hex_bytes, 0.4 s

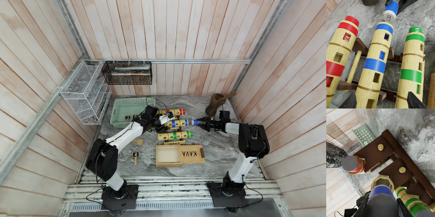R 246 800 528, -89 30 34, 4 81 -59, 34. L 23 733 471, 65 66 37, 34 18 -92, 62. Camera 904, 0 77 63, 100 0 0

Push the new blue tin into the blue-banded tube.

800800800800800800C0D7CA7648DF8A8630A9A564
